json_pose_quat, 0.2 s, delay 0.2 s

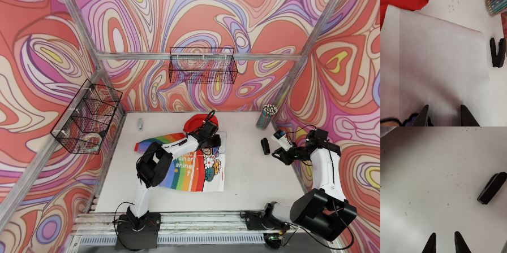R 261 -362 198, 46 33 -82, 57 -82 -2, 19. L 385 -102 114, 39 -58 -71, -19 -81 55, 30. Camera -126 66 878, 64 -1 -77, -1 -100 0
{"right": {"position": [0.261, -0.362, 0.198], "rotation": [0.095, -0.913, -0.281, -0.281], "gripper": 0.019}, "left": {"position": [0.385, -0.102, 0.114], "rotation": [0.306, 0.926, -0.030, 0.221], "gripper": 0.030}}

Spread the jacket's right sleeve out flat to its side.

{"right": {"gripper": 0.020}, "left": {"position": [0.379, -0.156, 0.182], "rotation": [0.434, 0.869, 0.020, 0.235], "gripper": 0.026}}
